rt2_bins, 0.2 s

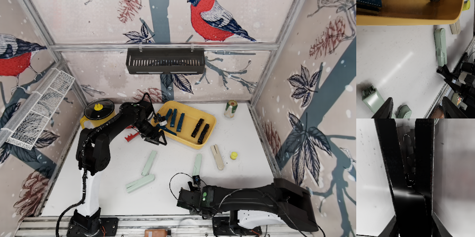R 85 -148 16, 26 3 -97, 13 -99 1, 36. L 350 29 115, -24 -59 -77, -43 -65 63, 60. Camera -128 -54 869, 65 -1 -76, -1 -100 0

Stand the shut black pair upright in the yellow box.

0 128 128 128 128 128 129 180 128 128 128 128 128 128 86
